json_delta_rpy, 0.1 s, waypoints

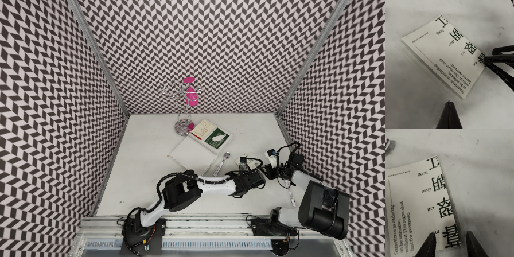R 282 -331 36, 56 34 -76, 36 -92 -15, 33. L 226 -214 57, 57 -41 -71, -21 -91 36, 0. Camera -108 61 881, 63 1 -78, 0 -100 -1

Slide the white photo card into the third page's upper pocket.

{"right": {"position": {"x": 4.1, "y": 6.7, "z": 11.1}, "rotation": {"roll": 1.1, "pitch": -4.7, "yaw": 8.1}, "grip": 0.34}, "left": {"position": {"x": 1.7, "y": 2.2, "z": -2.7}, "rotation": {"roll": 0.2, "pitch": -1.1, "yaw": 0.4}}}
